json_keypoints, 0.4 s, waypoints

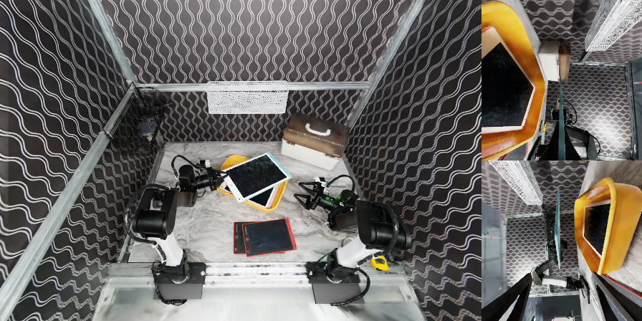R 293 -195 163, 48 88 -1, -6 2 -100, 87. L 369 124 180, 36 -93 -6, 7 -4 100, 5. Camera -133 59 897, 63 0 -77, 0 -100 -1
{"right": {"points": [235.9, -300.4, 163.6, 296.3, -196.3, 216.6, 290.3, -193.7, 109.3]}, "left": {"points": [325.8, 236.3, 187.1, 369.5, 124.0, 192.3, 367.9, 125.0, 167.5]}}

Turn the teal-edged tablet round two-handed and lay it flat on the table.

{"right": {"points": [268.8, -301.7, 159.6, 315.6, -191.9, 215.2, 309.8, -188.1, 107.0]}, "left": {"points": [330.0, 237.9, 189.4, 366.0, 123.1, 194.2, 365.4, 123.8, 174.2]}}
